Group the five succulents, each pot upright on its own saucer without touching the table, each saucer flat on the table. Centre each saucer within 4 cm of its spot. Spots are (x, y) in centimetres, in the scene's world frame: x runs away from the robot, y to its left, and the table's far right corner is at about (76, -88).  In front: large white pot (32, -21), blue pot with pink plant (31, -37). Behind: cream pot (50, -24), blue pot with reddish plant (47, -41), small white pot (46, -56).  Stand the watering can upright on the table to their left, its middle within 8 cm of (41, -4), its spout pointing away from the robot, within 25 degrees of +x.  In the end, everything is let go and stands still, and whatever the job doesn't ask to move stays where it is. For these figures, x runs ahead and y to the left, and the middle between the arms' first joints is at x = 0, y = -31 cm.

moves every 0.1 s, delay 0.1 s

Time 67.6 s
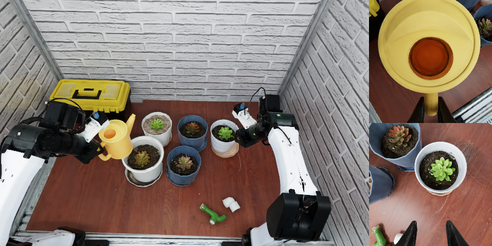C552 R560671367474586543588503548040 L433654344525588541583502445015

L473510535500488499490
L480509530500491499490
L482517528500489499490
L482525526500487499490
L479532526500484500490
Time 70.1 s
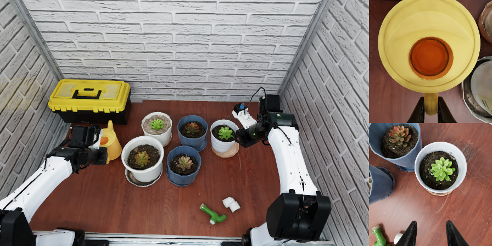C552 R560671367474586543588503548040 L419696361501587550600499499015

L496516498498499502490
L496514498498499502490
L496514497497499502490
L496513496497499502490
L496513496497499502490
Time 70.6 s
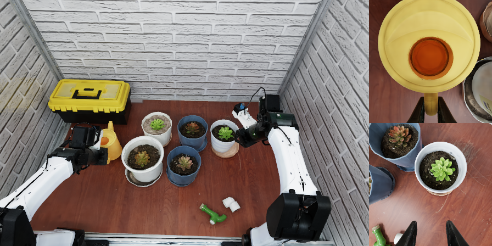C552 R560671367474586543588503548040 L419697361501587550600499499015

L496513496497499502490
L497509498
L498503500
hold
hold
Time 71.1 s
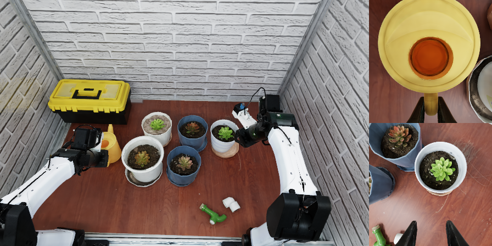C552 R560671367474586543588503548040 L419700360499588548600501500015

hold
hold
L500500500500500500526
L500500500500500500526
L500500500500500500521
hold
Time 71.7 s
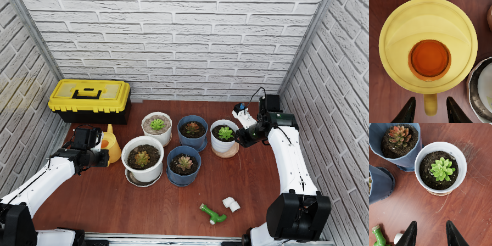C552 R560671367474586543588503548040 L419699361499587548600501500040

L500501498
L500501498
L500501498
L500501498
L500489491
L500477485
L500457476
L500441471
L501442471
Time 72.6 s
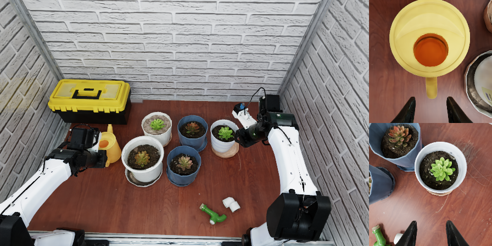C552 R560671367474586543588503548040 L418690356499587550600501499040

L500453469
L500478475495499500500
L499493481494499500500
L500500488495499500500
L500498493
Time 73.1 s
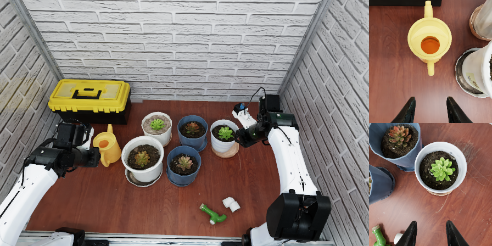C552 R560671367474586543588503548040 L418678350499587549600501500040

L501496497
L501495498
L501495500
L501496500
L500497500
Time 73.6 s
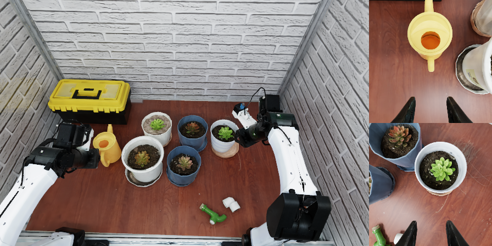C552 R560671367474586543588503548040 L418678348499588548600501500040

hold
hold
hold
hold
hold
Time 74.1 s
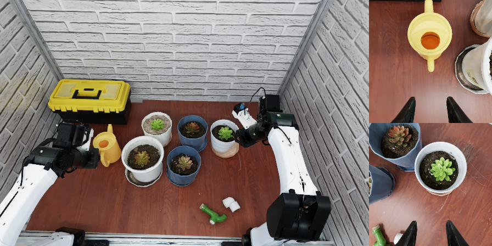C552 R560671367474586543588503548040 L418678348499588548600501500040

hold
hold
hold
hold
hold
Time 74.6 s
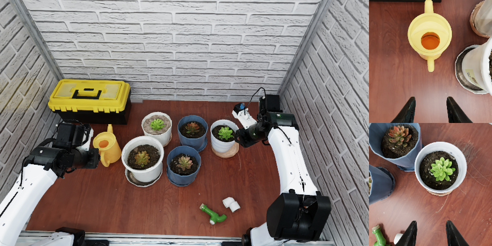C552 R560671367474586543588503548040 L418678348499588548600501500040

hold
hold
hold
hold
hold
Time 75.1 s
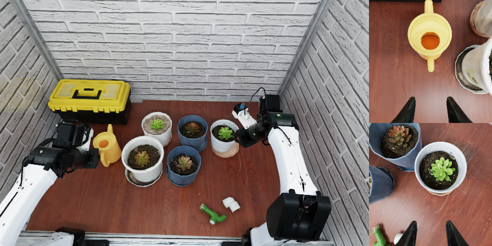C552 R560671367474586543588503548040 L418678348499588548600501500040

done
